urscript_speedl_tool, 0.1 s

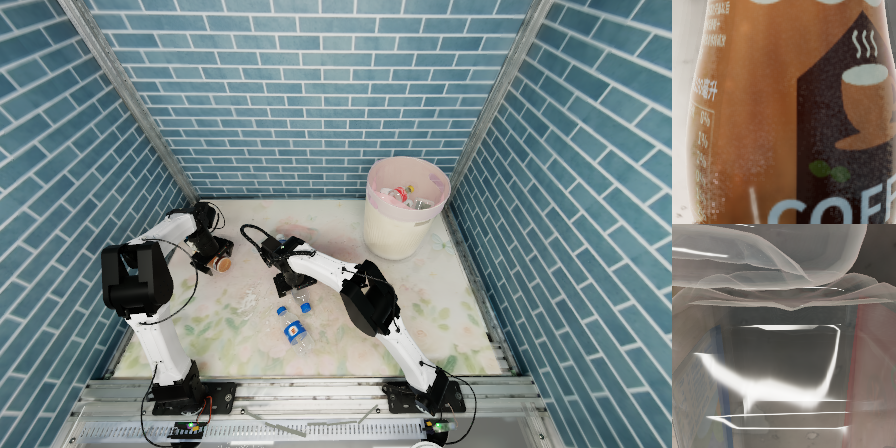R -124 767 356, -3 100 8, 91 0 40, 82. L -409 758 442, 1 100 -2, 46 1 89, 87. Camera 797, 1 77 64, 100 -1 0

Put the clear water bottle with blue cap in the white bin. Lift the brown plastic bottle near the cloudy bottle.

speedl(in_tool([0.000, 0.000, 0.000, 0.00, 0.00, 0.00]), a=5) # right
rq_move(36) # right
speedl(in_tool([-0.002, 0.004, 0.000, 0.00, 0.00, 0.00]), a=5) # left
rq_move(23) # left
